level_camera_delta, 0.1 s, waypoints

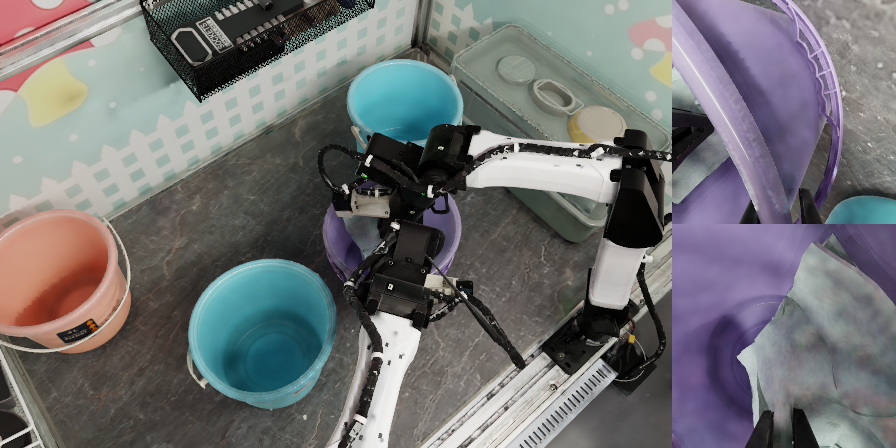R 89 827 488, -25 97 8, 10 -6 99, 9. L 84 800 376, 1 84 54, -3 54 -84, 13. Camera 962, 0 86 52, 100 0 0

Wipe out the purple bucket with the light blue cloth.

R499493492498495503491 L500500500500500499487
